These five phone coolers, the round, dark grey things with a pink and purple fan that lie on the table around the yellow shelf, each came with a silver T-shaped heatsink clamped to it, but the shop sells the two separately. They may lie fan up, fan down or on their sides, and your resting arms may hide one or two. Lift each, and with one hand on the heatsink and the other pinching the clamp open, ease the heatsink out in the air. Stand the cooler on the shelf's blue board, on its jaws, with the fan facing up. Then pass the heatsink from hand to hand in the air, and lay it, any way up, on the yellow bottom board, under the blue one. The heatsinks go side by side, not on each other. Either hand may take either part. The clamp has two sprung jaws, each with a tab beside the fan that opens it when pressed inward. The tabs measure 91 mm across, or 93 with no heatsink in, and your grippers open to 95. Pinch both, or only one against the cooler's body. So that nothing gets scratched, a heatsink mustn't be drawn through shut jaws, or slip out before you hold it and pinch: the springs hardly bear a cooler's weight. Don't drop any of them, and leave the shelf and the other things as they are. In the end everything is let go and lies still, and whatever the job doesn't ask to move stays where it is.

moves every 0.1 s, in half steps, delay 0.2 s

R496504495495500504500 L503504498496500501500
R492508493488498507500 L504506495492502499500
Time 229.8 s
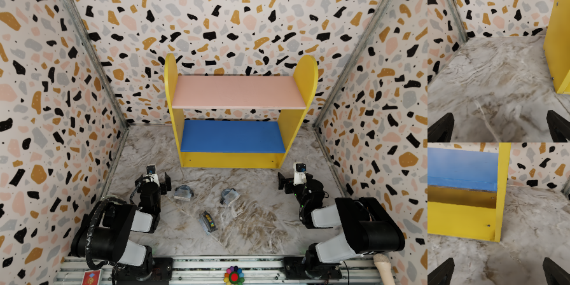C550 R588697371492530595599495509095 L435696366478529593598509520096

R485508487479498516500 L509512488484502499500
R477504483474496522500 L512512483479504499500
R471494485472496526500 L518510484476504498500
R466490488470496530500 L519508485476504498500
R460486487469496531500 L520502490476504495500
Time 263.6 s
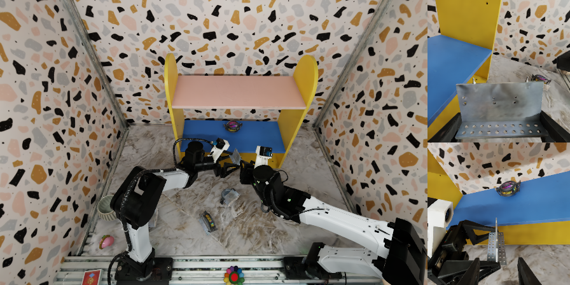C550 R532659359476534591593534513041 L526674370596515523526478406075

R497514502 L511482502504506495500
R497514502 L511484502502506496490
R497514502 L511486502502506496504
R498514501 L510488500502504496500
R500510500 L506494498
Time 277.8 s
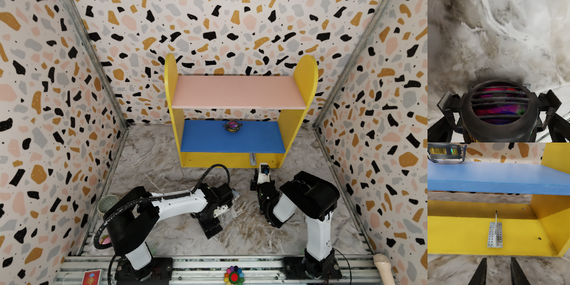C550 R555701377501516599600497499026 L494713317498600499554500416094

R499490498 L502500503
hold
R499504498
hold
hold
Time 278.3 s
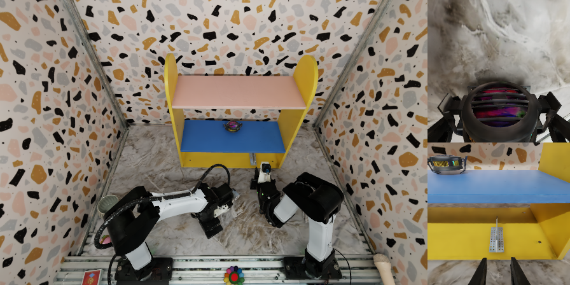C550 R554697377501514599600501498026 L495713318498600499554500416094

hold
hold
hold
L500498500500500500480
L500498500500500500480
L502498499500500500489
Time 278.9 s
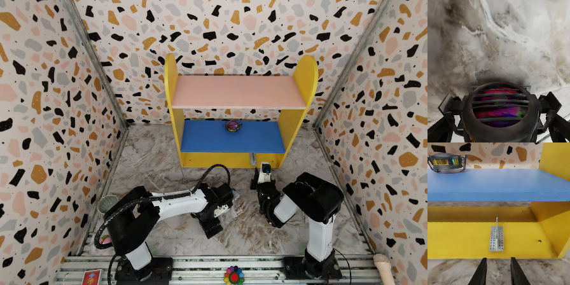C550 R554698377501514599600501499026 L495713318498600499553500415090

L502498499500500500493
L500498500500500500493
L500498500500500500493
R495498496500496497540 L501494502
R490498493500490497540 L503490500
R478494484501480494540 L501466502
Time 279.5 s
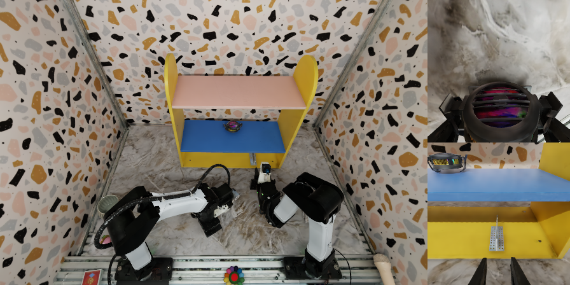C550 R554698377501515599600501499035 L495713318498600499553501415082

R467486480502470493531 L504444502
R460476477504466495521 L505426506498490497490
R457472477506464495507 L505420506498482494490
R457474477506464495500 L503432508493468490490
R458478474505464494500 L500446513489454488490
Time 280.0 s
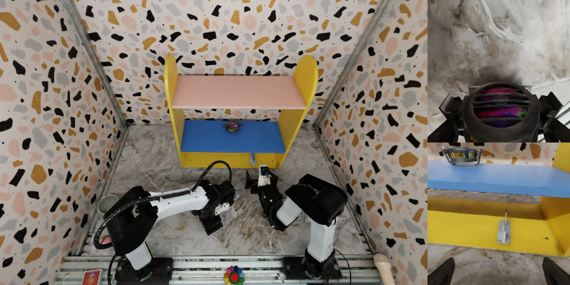C550 R551698373490517598599498511094 L496708319497600499554500416082

R458476474507464492500 L501458517486444488490
R458474474508464494500 L507462520485442487490
R457478473507464492500 L512466519485442487490
R458482471507464492500 L513468520483442485504
R458482471507464492500 L513474520482440486490
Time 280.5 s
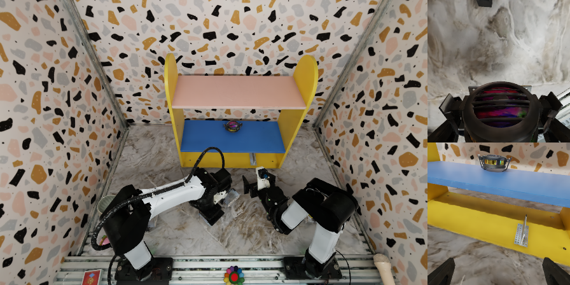C550 R545695368471516594595495530094 L496700323503600495574494433082

R460484470507462492500 L513474520482440486493
R461484469508462491500 L516472521482440486493
R463486468508464491500 L517470522483440485493
R461486469510464493500 L517470525482440483490
R464486469510464493500 L517470525482440483490
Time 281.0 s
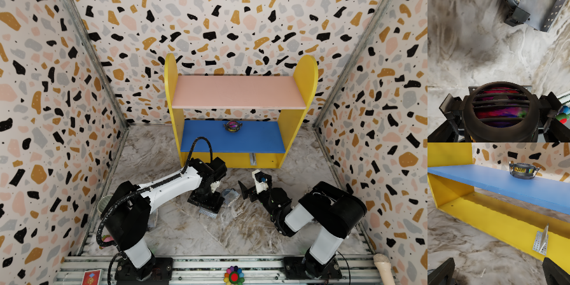C550 R539693362453515587587491549094 L496697328512599490591485462082

R465484471510464493500 L517470525482440483490
R467482470511464494500 L518470524482440483490
R468482471511466494500 L519468525482440483504
R470486470510466493500 L519468528482440483500
R469486469511466494500 L520468530482440483490
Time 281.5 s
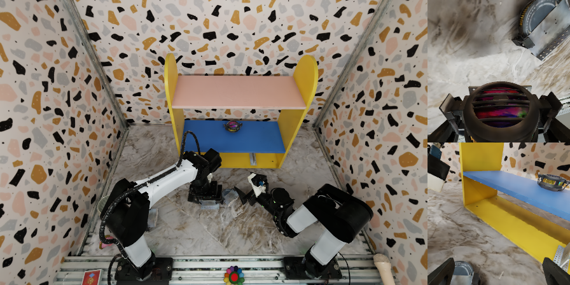C550 R532690357436513576575487565094 L497694334522597488597478497082

R471486469512466493500 L519468528484438482490
R470488470512466493500 L520468530484438482490
R470484470514466495500 L521466534485438481504
R471482472515466496500 L523462537487440480500
R469478473516466498500 L523460540489440478490
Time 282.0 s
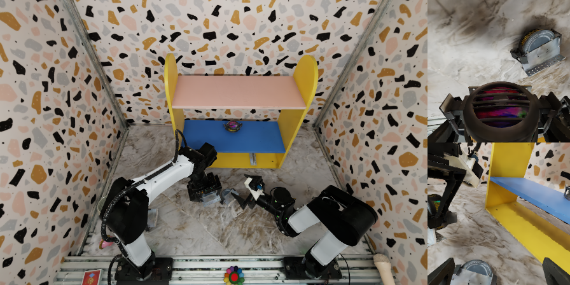C550 R526689351423513562560482578094 L498692338530595489591475533082

R469476479514468499500 L525460539487440477490
R468474484514470499500 L523460540487438477490
R466472495516478501500 L524456542490440477504
R468476504513484500500 L523454540493444478500
R476482508511490502500 L523456533494456479490
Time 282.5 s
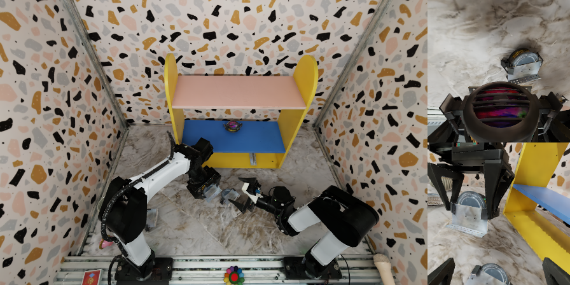C550 R521688345413512548544477587094 L499689344537593494572475565082

R478490511507494500500 L520456530497464480490
R476496511504496499500 L519456528500468480490
R472496513 L518454527500470480504
R477498515 L517454525501474482500
R479502516 L517454525503476480490
